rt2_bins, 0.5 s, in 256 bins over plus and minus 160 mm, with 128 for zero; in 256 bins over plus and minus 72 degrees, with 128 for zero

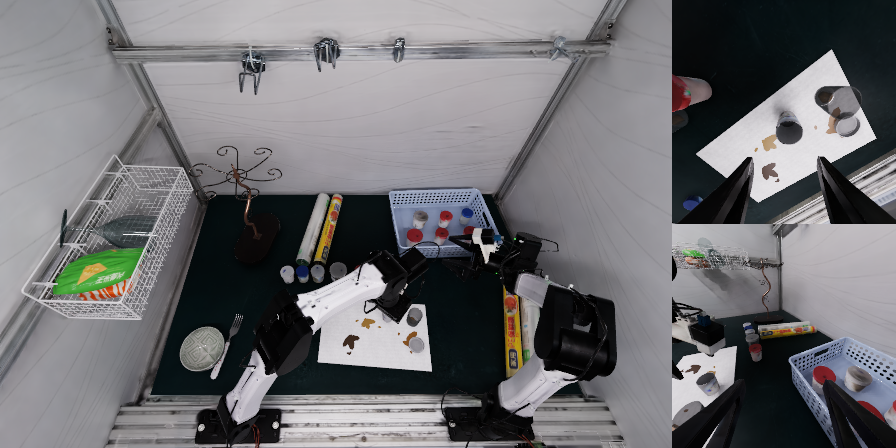R 398 -259 170, 44 90 -9, 90 -44 -1, 79. L 263 -74 99, 11 -12 -99, -67 -75 2, 66. Camera -83 62 905, 62 0 -78, -1 -100 -1

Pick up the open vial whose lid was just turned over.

0 128 128 128 128 128 128 36 128 123 127 128 128 128 74
